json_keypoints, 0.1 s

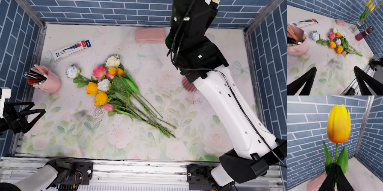R 528 -162 412, 90 -43 -10, -43 -90 -4, 4. L 236 380 196, 59 -59 -54, -35 -80 49, 92. Camera 146 -9 747, 26 0 -96, 3 -100 1
{"right": {"points": [420.4, -111.2, 424.4, 533.4, -151.5, 412.5, 523.1, -173.0, 411.6]}, "left": {"points": [164.9, 451.2, 260.9, 216.4, 335.2, 223.1, 255.5, 424.5, 168.0]}}

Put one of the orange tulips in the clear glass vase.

{"right": {"points": [440.3, -131.3, 449.0, 547.1, -186.8, 452.0, 536.6, -203.6, 449.4]}, "left": {"points": [165.2, 451.4, 261.1, 216.6, 335.3, 223.4, 255.7, 424.7, 168.3]}}
